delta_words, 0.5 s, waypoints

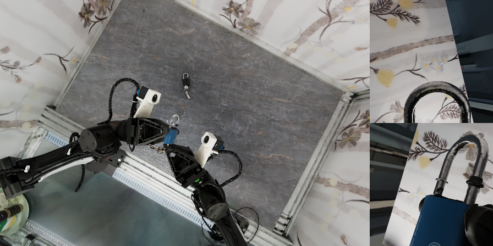R -33 496 -38, -53 -59 60, -30 80 52, 17. L -33 488 3, 86 -51 -2, -51 -86 1, 37. Camera 920, 1 100 5, 100 -1 0

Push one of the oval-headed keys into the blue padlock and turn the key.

R right 5 away 2 tipnear 7 cw 3 tipright 11 close 17 L right 1 down 5 near 13 tipnear 1 cw 4 tipright 3 close 12
